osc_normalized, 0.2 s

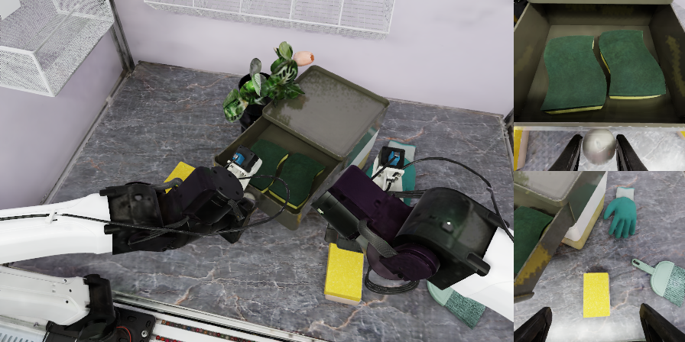R 195 -140 245, 63 -2 -77, -2 -100 1, 80. L 225 69 183, 70 -35 -63, -45 -89 0, 29. Camera -114 -21 765, 57 12 -81, 21 -98 1

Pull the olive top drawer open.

[0.000, 0.000, 0.000, 0.000, 0.000, 0.000, -0.83, 0.000, 0.000, 0.000, 0.000, 0.000, 0.000, 1.00]
